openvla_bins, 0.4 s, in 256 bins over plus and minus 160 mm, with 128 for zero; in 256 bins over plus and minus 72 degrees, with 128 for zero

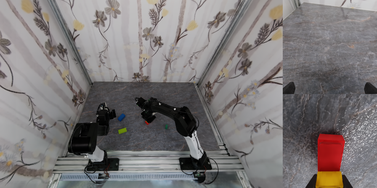R 51 217 931, -1 64 77, 70 55 -45, 31. L -284 139 958, -17 -40 90, 98 -17 11, 95. Camera 899, 1 -63 -77

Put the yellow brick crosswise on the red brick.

127 130 126 128 140 142 54 128 128 128 128 128 128 255
